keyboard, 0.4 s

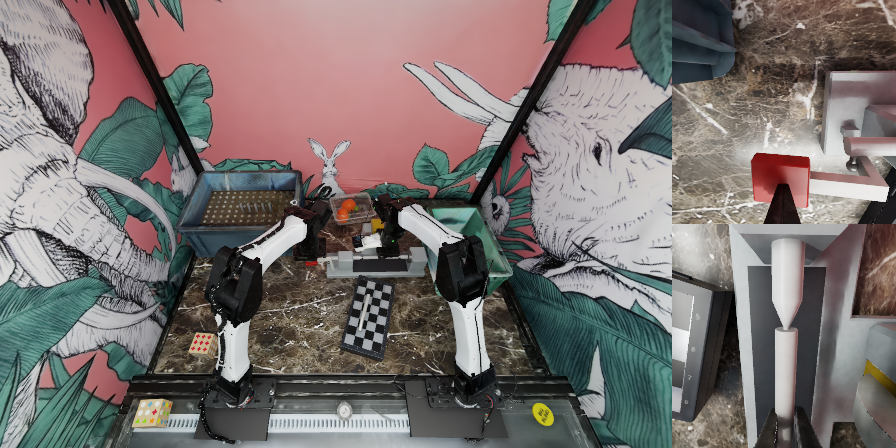R 159 800 519, -13 99 -2, -2 1 100, 11. L -80 772 491, -1 99 16, 100 1 2, 0. Camera 879, 0 77 64, 100 0 0

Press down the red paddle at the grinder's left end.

R> x11 L> a6 f22 s1
